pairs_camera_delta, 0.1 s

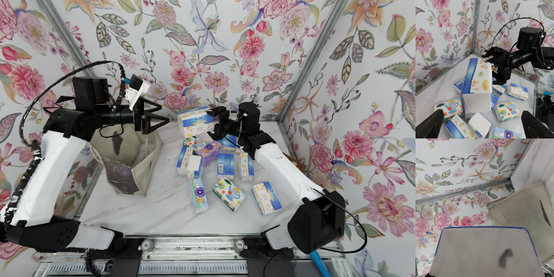R -6 -74 629, -83 -29 48, 3 83 56, 77. L -155 -83 516, 86 -11 49, 46 57 -68, 94. Camera 793, 0 -64 -77

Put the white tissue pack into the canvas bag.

R: position x=-13 y=-24 z=-33 rotation rx=+3.7 ry=-3.2 rz=+3.3 grip=-7 | L: position x=+0 y=+0 z=+0 rotation rx=+0.0 ry=+0.1 rz=+0.0 grip=+1
